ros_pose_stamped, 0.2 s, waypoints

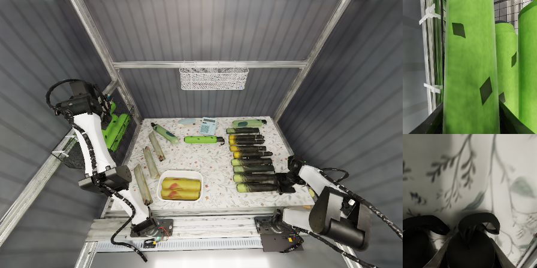R 168 -370 23, -2 7 -100, -100 1 2, 40. L 389 543 364, 41 57 -71, -3 -77 -63, 53. Camera -53 57 795, 63 -1 -77, -2 -100 -1
right_pose: {position: {x: 0.1684, y: -0.3697, z: 0.0235}, orientation: {x: -0.704, y: 0.709, z: 0.031, w: 0.020}}
right_gripper: {position: 0.0398}
left_pose: {position: {x: 0.3886, y: 0.5425, z: 0.3640}, orientation: {x: -0.921, y: 0.083, z: -0.193, w: 0.327}}
left_gripper: {position: 0.0526}

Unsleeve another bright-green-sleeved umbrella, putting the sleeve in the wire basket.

right_pose: {position: {x: 0.1705, y: -0.3707, z: 0.0246}, orientation: {x: -0.704, y: 0.709, z: 0.026, w: 0.020}}
right_gripper: {position: 0.0000}
left_pose: {position: {x: 0.3882, y: 0.5424, z: 0.3640}, orientation: {x: -0.921, y: 0.083, z: -0.193, w: 0.327}}
left_gripper: {position: 0.0121}
